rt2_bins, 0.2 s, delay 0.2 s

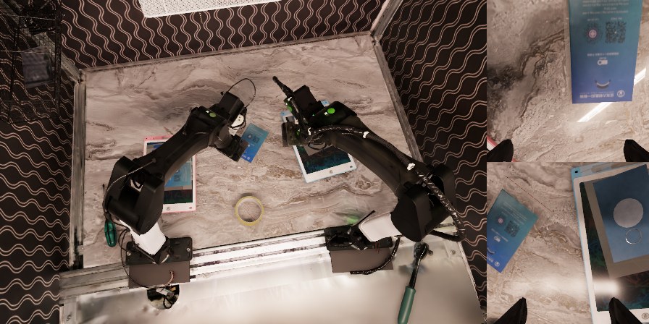R 298 -131 127, 26 10 -96, 5 -99 -9, 67. L 304 79 76, 13 -11 -99, -59 -81 2, 92. Camera -25 36 918, 31 -1 -95, -7 -100 -2

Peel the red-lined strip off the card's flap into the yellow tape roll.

0 128 128 128 127 125 135 100 128 119 128 127 128 129 0
